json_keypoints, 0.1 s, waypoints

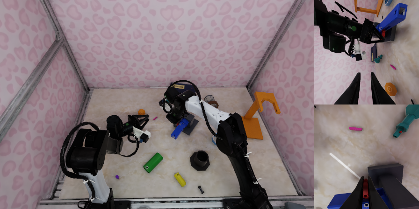R 423 -10 72, 18 12 -98, 72 -69 4, 10. L 390 137 144, 56 -82 -9, -13 2 -99, 24. Camera -108 85 871, 63 -1 -78, -1 -100 0
{"right": {"points": [401.4, -25.4, 189.4, 411.7, -0.1, 71.6, 433.5, -20.8, 72.9]}, "left": {"points": [322.7, 235.5, 155.3, 387.2, 137.2, 122.6, 393.2, 136.5, 166.2]}}

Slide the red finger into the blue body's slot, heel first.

{"right": {"points": [396.3, -31.0, 189.2, 410.7, -9.3, 71.7, 425.3, -22.9, 72.6]}, "left": {"points": [322.9, 235.6, 154.9, 387.7, 137.6, 122.0, 393.7, 136.8, 165.7]}}
